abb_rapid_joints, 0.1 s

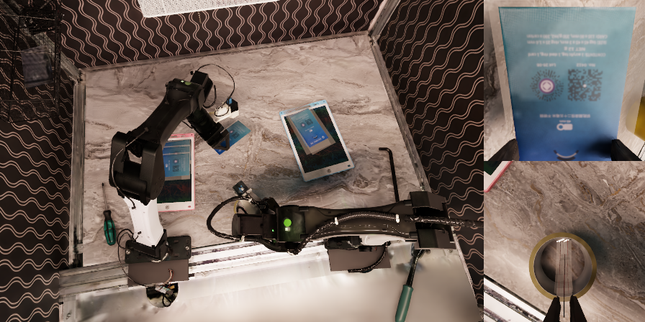R joints 86 86 61 -47 20 46, 83 7 114, 37 25 -89, 59 -81 1, 10. L joints -22 118 92 -69 27 31, 317 97 80, -24 -38 -89, -73 -53 43, 75. Camera -25 36 918, 31 -1 -95, -7 -100 -2
T_ROB_R: MoveAbsJ [86.2,85.9,60.6,-47.2,20.3,45.8], vmax, fine, tool0;
T_ROB_R: g_MoveTo 9.6;
T_ROB_L: MoveAbsJ [-22.0,117.6,92.2,-69.2,26.8,31.3], vmax, fine, tool0;
T_ROB_L: g_MoveTo 75.1;

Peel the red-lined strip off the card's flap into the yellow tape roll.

T_ROB_R: MoveAbsJ [85.4,88.3,59.7,-43.6,20.4,45.2], vmax, fine, tool0;
T_ROB_R: g_MoveTo 3.4;
T_ROB_L: g_MoveTo 61.8;
